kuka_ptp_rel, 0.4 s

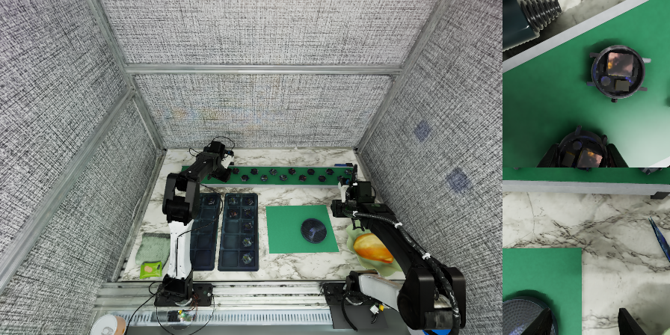R joints 0 67 43 -33 0 1, 297 -304 114, 55 0 -84, 0 -100 0, 52. L joints -10 129 101 -41 7 16, 509 192 46, 34 -18 -92, -46 -89 0, 36. Camera -131 69 885, 64 -1 -77, -1 -100 1

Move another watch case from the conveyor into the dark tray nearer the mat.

R: GRIP(52.0)
L: PTP_REL {A1 -0.03, A2 -2.86, A3 2.57, A4 -5.43, A5 0.01, A6 -0.02}
L: GRIP(26.4)
